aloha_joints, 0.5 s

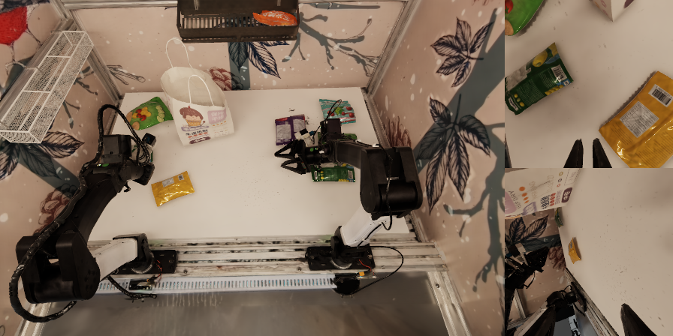R joints 3 92 45 -15 -62 34, 305 -139 109, 16 89 -42, -13 -40 -91, 60. L joints 3 61 37 -30 1 29, 284 320 114, 57 4 -82, -35 -89 -29, 10. Camera -182 -43 855, 52 0 -85, -2 -100 -2
[0.057, 1.057, 0.649, -0.528, 0.009, 0.514, 0.11, 0.056, 1.606, 0.792, -0.262, -1.078, 0.585, 0.66]

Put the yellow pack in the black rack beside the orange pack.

[-0.018, 1.164, 0.723, -0.774, -0.042, -0.114, 0.11, 0.476, 1.904, 1.040, -0.017, -1.049, 0.796, 0.66]
